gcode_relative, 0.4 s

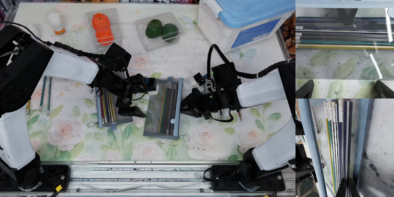R 224 -124 15, 11 78 -62, -10 -61 -79, 6. L 245 -9 14, -11 -68 -72, -99 16 0, 90. Camera -119 -8 704, 48 -2 -88, 0 -100 2

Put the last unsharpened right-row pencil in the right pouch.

T1 G91 G1 X-0.3 Y-0.4 Z-0.4 A-0.1 B-0.1 C0.1 S0.0
T2 G91 G1 X0.0 Y0.0 Z0.0 A0.0 B0.0 C0.0 S90.1
